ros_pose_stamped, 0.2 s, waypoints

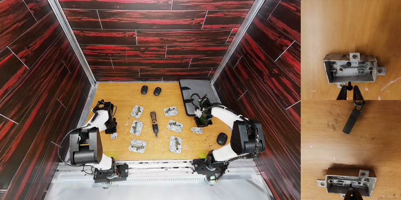R 240 -300 49, -1 0 -100, 4 -100 0, 7. L 243 311 51, -3 2 -100, 99 12 -3, 6. Camera -109 90 862, 60 -5 -80, -7 -100 1
right_pose: {position: {x: 0.2404, y: -0.2995, z: 0.0491}, orientation: {x: 1.000, y: 0.018, z: -0.005, w: 0.002}}
right_gripper: {position: 0.0065}
left_pose: {position: {x: 0.2429, y: 0.3108, z: 0.0510}, orientation: {x: -0.662, y: -0.749, z: 0.003, w: 0.018}}
left_gripper: {position: 0.0062}

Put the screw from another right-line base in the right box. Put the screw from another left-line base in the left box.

right_pose: {position: {x: 0.2372, y: -0.2978, z: 0.0504}, orientation: {x: 1.000, y: 0.026, z: -0.003, w: 0.001}}
right_gripper: {position: 0.0031}
left_pose: {position: {x: 0.2424, y: 0.3089, z: 0.0516}, orientation: {x: -0.662, y: -0.750, z: 0.004, w: 0.004}}
left_gripper: {position: 0.0031}
